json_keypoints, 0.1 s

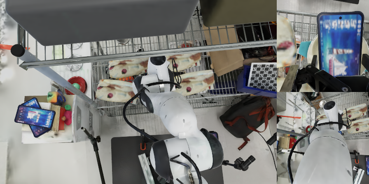R 612 71 65, -15 -3 -99, -22 97 0, 88. Camera 339 165 1311, 19 0 -98, -1 -100 0
{"arm": {"points": [629.0, 75.2, 183.4, 623.7, 18.6, 64.7, 599.3, 124.0, 64.8]}}

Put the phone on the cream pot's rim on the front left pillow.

{"arm": {"points": [627.7, 75.4, 185.6, 623.6, 18.6, 66.9, 599.3, 124.1, 66.6]}}
